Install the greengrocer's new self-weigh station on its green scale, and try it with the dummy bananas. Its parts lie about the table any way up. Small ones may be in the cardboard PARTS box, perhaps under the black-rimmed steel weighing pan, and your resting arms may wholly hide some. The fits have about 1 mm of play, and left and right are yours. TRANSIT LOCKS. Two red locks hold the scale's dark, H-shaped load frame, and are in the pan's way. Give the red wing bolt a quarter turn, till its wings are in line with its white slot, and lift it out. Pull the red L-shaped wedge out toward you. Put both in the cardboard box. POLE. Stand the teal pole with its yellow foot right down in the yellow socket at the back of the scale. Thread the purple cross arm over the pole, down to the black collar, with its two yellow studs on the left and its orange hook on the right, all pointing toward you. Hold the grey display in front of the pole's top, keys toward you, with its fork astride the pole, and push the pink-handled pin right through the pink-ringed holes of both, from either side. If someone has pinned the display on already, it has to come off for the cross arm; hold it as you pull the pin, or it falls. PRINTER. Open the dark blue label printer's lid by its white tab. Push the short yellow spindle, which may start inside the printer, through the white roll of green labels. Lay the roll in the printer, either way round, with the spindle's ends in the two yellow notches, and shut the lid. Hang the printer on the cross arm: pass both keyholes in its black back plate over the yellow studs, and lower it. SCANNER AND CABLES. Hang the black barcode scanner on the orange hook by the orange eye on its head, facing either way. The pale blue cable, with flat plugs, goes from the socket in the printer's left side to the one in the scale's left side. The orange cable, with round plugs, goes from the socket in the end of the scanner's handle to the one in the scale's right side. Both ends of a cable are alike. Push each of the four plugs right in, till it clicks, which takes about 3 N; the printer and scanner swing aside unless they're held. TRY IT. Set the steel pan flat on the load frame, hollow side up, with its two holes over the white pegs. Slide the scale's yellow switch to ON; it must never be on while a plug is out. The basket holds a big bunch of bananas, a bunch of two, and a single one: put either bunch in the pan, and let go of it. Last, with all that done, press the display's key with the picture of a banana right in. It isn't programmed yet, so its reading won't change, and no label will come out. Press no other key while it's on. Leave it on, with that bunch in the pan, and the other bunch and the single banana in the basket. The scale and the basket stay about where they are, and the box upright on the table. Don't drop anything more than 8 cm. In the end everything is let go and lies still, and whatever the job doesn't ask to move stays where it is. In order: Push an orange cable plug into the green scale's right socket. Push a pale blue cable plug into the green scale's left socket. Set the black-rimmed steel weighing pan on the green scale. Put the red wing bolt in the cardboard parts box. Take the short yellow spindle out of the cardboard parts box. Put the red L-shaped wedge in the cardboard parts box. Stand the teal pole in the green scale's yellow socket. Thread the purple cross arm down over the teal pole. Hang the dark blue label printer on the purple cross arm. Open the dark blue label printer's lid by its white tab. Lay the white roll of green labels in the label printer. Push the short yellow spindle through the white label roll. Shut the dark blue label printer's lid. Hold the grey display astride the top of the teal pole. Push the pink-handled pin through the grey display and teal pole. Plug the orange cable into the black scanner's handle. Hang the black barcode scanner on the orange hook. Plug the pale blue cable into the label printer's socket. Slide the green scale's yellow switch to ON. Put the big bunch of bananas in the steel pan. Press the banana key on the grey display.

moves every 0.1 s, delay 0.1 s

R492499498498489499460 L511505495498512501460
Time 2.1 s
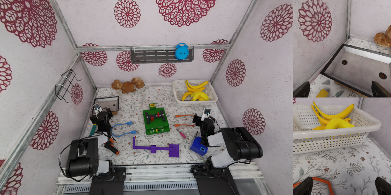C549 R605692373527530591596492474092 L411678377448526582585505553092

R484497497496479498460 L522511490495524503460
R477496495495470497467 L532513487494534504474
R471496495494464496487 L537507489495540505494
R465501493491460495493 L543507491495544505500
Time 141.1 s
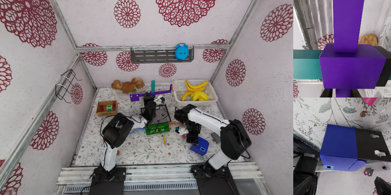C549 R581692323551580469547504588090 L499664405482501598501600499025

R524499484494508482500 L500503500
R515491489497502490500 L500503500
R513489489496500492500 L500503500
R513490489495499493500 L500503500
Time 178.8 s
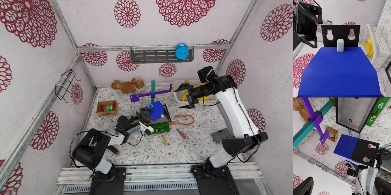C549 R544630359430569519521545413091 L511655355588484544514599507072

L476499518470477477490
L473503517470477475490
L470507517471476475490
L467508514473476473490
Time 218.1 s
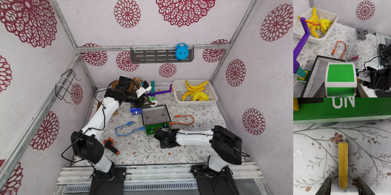C549 R531713328497597525599500511039 L507638364585550516527485405039

R500501500501500499461
R500500500501500499484
R501500501501500499490
R501500501501500500490
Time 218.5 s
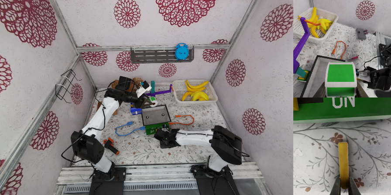C549 R531713328497597526599500511011 L507638364585550516527484405039

R501500501501500500490
R501485501500500501490
R501469501499500502490
R497450503498500508490
R491435505497499515490
R488426507494498522490
R487426504491497525490
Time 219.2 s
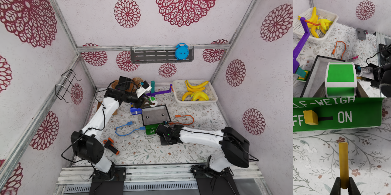C549 R530698331487596525599511510011 L507638364585550516527484405040

R485427501488495528490
R483426498487493530490
R481424497487492532490
R480421496488492533490
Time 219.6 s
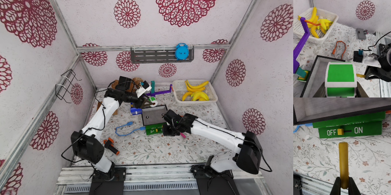C549 R527678335463592516593537507011 L507638364585550516527484405040

R479419495488491535490
R479417494488491535490
R479417494489491535490
R479417495490491535490
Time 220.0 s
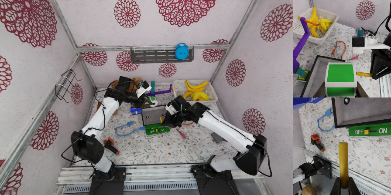C549 R522657339436577506577564503011 L507638364585550516527484405040

R480431498490492531490
R481443503490493527490
R483460509492494519490
R484470515496495515490
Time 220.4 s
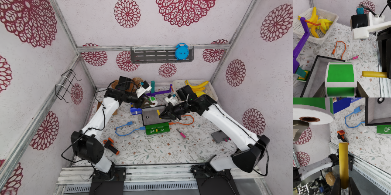C549 R518643341421562499562579500011 L507638364585550516527484405040

R489476510499496511490
R493480503500496509490
R495479498502497508490
R496478498502497508490
